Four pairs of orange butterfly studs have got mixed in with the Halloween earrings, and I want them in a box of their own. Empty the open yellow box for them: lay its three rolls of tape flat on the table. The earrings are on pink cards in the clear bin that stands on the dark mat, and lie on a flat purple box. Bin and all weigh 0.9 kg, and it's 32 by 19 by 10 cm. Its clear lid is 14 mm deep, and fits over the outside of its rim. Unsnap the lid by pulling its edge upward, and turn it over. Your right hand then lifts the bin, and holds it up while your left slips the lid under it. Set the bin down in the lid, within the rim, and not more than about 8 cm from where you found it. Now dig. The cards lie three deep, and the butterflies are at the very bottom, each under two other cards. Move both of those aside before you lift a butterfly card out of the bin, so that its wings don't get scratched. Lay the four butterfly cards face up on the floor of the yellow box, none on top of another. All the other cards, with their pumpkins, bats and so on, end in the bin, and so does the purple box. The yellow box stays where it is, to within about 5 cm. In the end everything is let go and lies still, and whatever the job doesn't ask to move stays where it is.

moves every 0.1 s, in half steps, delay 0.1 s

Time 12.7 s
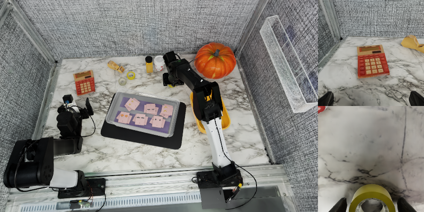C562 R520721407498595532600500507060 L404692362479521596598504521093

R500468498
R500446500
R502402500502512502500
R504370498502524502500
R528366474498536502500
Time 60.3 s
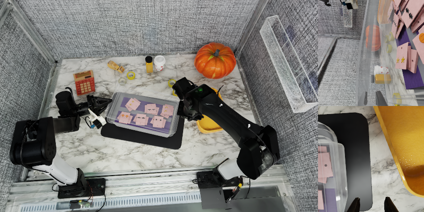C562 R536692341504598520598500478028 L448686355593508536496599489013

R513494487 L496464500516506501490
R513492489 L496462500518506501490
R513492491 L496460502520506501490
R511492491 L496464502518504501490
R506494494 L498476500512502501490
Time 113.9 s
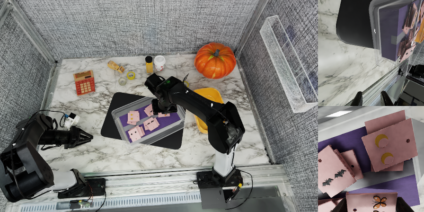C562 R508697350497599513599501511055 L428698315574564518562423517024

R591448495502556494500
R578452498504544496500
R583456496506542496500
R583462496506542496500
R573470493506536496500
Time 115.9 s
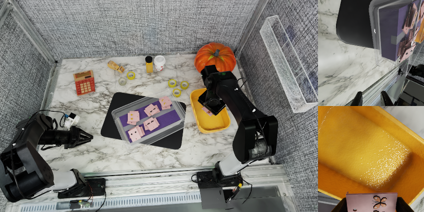C562 R565695351514599507564496424055 L428698315574564518562423517024

R566500503510538495500
R560510502511542493500
R550528504511548493500
R542540505511554493500
R524554506509552493500
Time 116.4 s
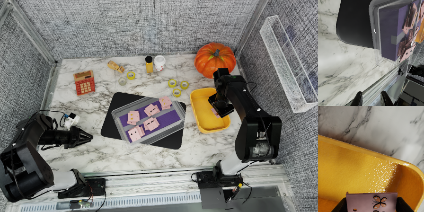C562 R575701351517598505542497409055 L428698315574564518562423517024

R513558509509550493500
R509540511509538493500
R509528513509530493500
R509522513509524493500
R509522509507520492500
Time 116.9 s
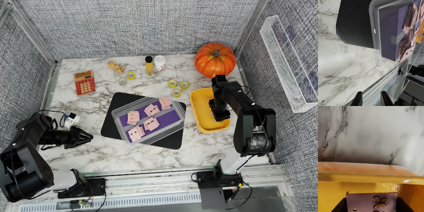C562 R576712352519598502522498402055 L428698315574564518562423517024

R508522503504516494500
R508514505504512494500
R508510505504508494500
R506506504502506494500
R506506502502504494500
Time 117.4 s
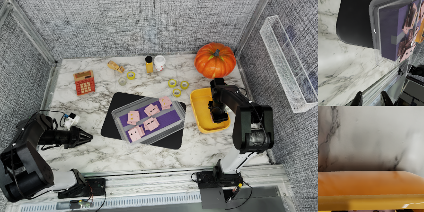C562 R577717352519598503517500401055 L428698315574564518562423517024

R506506500500504494500
R508504501500504494500
R508502501500504494500
R506500500500502494500
R506496498500502494500
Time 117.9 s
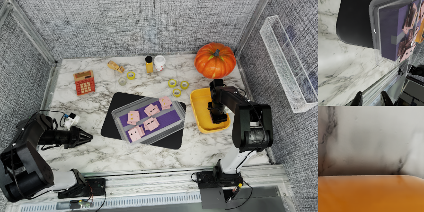C562 R577720352519598503516500401055 L428698315574564518562423517024

R506494498500502494500
R506492498498504494500
R506492496498504494500
R508492497498504494500
R506492498498502494500
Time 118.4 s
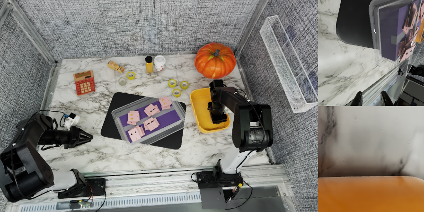C562 R577720352519598503515500401055 L428698315574564518562423517024

R506492498
R502492500
R500492504
R498494506
R498496504
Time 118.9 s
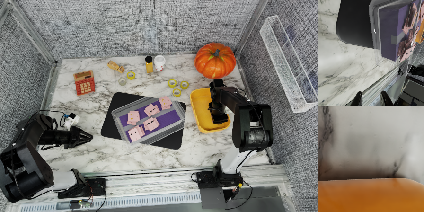C562 R578719352522598502515499401055 L428698315574564518562423517024

R496498502
hold
hold
hold
hold
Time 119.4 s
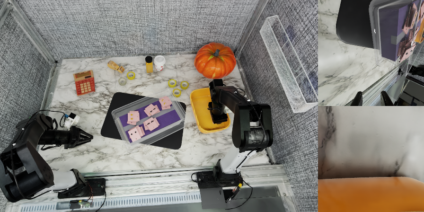C562 R578719352522598502515499401055 L428698315574564518562423517024

hold
R500500502502500500514
R500500502502500500508
hold
hold
hold
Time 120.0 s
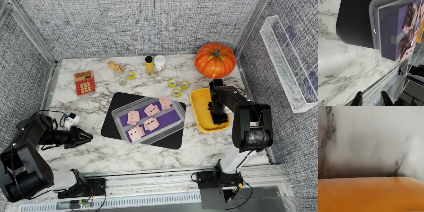C562 R578719352522598502515499401064 L428698315574564518562423517024

hold
hold
R500488500
R500478498
R500448498500498502500
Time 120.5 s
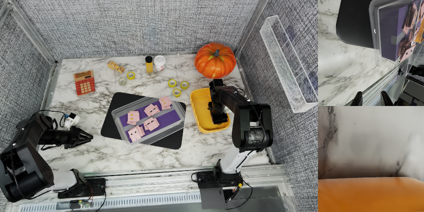C562 R578719352522598503515499401064 L428698315574564518562423517024

R500418500
R498386502500492502500
R496370494496488504500
R481382485492482503500
R463402479488480505500
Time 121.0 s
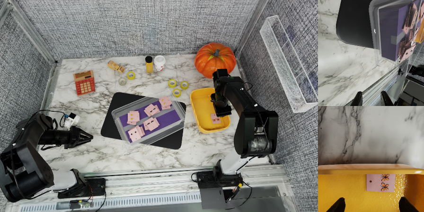C562 R577698356521597509518505402064 L428698315574564518562423517024

R437440479484480505500
R419468484484482505500
R423488488486488505500
R424504494486492505500
R424508500488496505500
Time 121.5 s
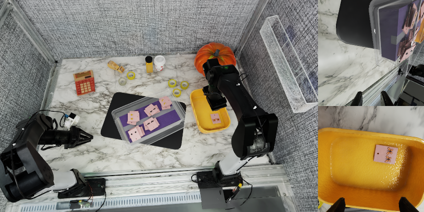C562 R563689356519598509531502405064 L428698315574564518562423517024

R415506506490494505500
R411506509492494505500
R411506509492494503500
R415506508492496503500
R415508508492496503500
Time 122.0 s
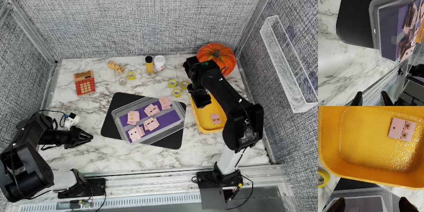C562 R545689360516598509538502408064 L428698315574564518562423517024

R415508506492496503500
R415508506492494501500
R415510506490494501500
R415512506490494501500
R419516506488494501500
